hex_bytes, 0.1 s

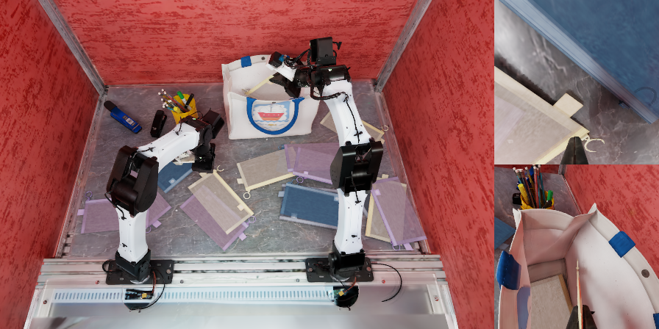R 78 718 681, -75 51 42, 29 -31 91, 4. L -148 939 480, 0 100 0, 8 0 100, 0. Camera 982, -1 88 47, 100 1 0

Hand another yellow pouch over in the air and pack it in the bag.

7FF7FC7FB800800800FFF800800800800800800FFF
